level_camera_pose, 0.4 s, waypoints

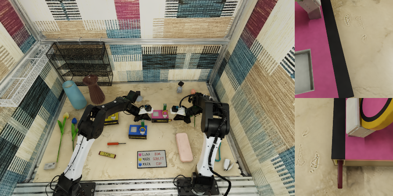R 174 851 503, -69 73 2, 0 -2 100, 0. L 2 859 509, 79 58 -19, -22 -1 -97, 0. Camera 887, -1 78 62, 100 1 0
R544713376431573502500498600000 L500715377579558481478499403000

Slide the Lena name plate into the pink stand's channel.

R538714375429571500501501600000 L501714378579558482478500402000
